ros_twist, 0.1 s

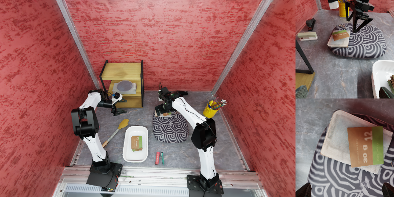R 397 -30 143, 26 12 -96, 45 -89 1, 86. L 362 249 205, 22 -91 -36, -97 -23 -1, 87. Camera -118 13 883, 64 10 -76, 14 -99 -1

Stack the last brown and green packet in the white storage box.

right_twist: {linear: {x: 0.049, y: -0.043, z: -0.001}, angular: {x: -0.03, y: 0.04, z: 0.08}}
right_gripper: {position: 0.087}
left_twist: {linear: {x: 0.000, y: 0.000, z: 0.000}, angular: {x: 0.00, y: 0.00, z: 0.00}}
left_gripper: {position: 0.087}
